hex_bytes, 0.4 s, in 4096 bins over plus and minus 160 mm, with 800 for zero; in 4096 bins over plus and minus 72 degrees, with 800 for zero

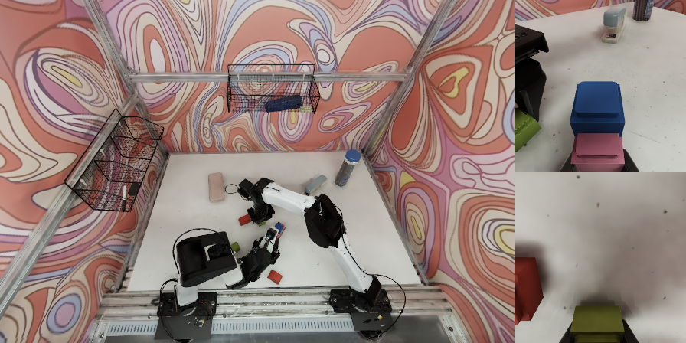R 13 858 426, 1 100 0, 90 -1 43, 31. L 65 832 339, 48 33 81, 86 2 -51, 31. Camera 876, 0 77 64, 100 0 0

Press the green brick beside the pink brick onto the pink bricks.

7FC80C5E780883382BFFF800800800800800800FFF
